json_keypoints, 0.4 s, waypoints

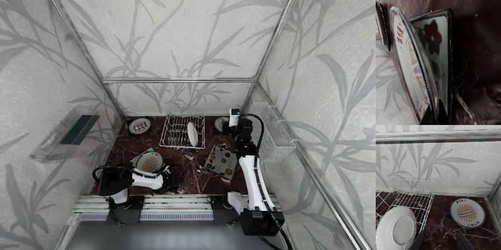R 360 -292 356, 95 13 -30, 12 -99 -5, 35. L 167 161 42, 66 43 -62, -48 -39 -78, 4. Camera -127 -72 905, 64 1 -77, 0 -100 -1
{"right": {"points": [246.3, -307.2, 392.2, 356.7, -265.1, 357.7, 363.0, -319.3, 355.0]}, "left": {"points": [88.0, 109.8, 116.3, 161.1, 156.8, 32.8, 172.5, 166.1, 51.2]}}

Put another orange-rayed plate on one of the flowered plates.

{"right": {"points": [246.3, -307.2, 392.2, 356.6, -264.5, 357.6, 363.0, -319.9, 354.8]}, "left": {"points": [86.3, 126.4, 97.8, 166.1, 180.5, 25.6, 174.8, 186.5, 42.5]}}
